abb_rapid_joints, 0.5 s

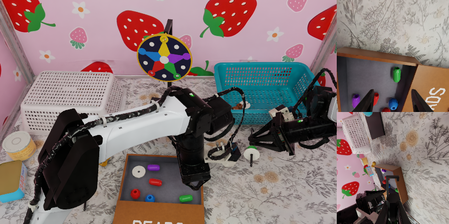R joints -11 99 65 -54 -54 13, 326 -233 133, 19 79 -59, -29 -53 -80, 14. L joints -55 126 112 -74 7 27, 231 -61 98, -8 -10 -99, -99 -13 10, 53. Camera -119 0 714, 69 1 -73, 1 -100 0
T_ROB_R: MoveAbsJ [-11.2,98.7,65.5,-53.8,-53.6,12.8], vmax, fine, tool0;
T_ROB_R: g_MoveTo 14.3;
T_ROB_L: MoveAbsJ [-54.9,126.3,111.6,-73.9,7.0,27.0], vmax, fine, tool0;
T_ROB_L: g_MoveTo 53.1;

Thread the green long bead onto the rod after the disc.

T_ROB_R: MoveAbsJ [-11.1,98.7,65.5,-53.8,-53.6,12.8], vmax, fine, tool0;
T_ROB_R: g_MoveTo 0.0;
T_ROB_L: MoveAbsJ [-55.0,127.0,107.8,-75.4,8.3,28.0], vmax, fine, tool0;
T_ROB_L: g_MoveTo 53.6;
